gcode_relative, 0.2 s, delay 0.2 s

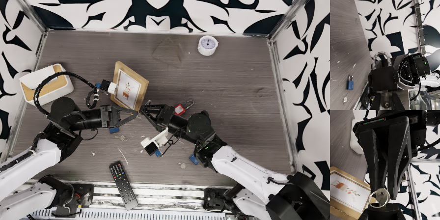R 262 13 214, 41 91 -6, 5 4 100, 31. L 248 48 216, 19 -98 -7, -23 -11 97, 15. Camera 66 -47 777, 34 0 -94, 3 -100 1

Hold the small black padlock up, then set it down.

T1 G91 G1 X0.7 Y-0.6 Z0.5 A-1.9 B1.5 C0.3 S0.0
T2 G91 G1 X0.0 Y-0.1 Z0.9 A4.4 B-3.7 C-0.1 S0.0
